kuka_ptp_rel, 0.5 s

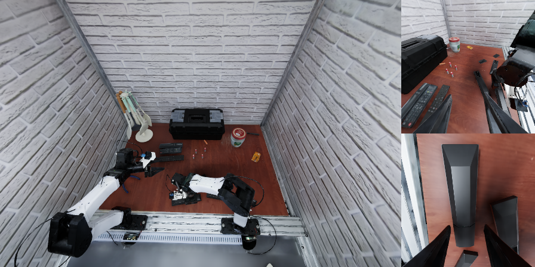R joints 64 100 60 -46 -1 -38, 137 -28 29, 1 6 -100, 98 19 2, 59. L joints -4 62 36 -12 59 33, 254 132 209, 32 -89 -32, -94 -33 1, 56. Camera -112 -102 932, 63 2 -77, 3 -100 -1

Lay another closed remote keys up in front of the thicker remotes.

R: PTP_REL {A1 0.00, A2 0.37, A3 -0.14, A4 0.46, A5 0.03, A6 -0.34}
R: GRIP(60.2)
L: GRIP(55.8)
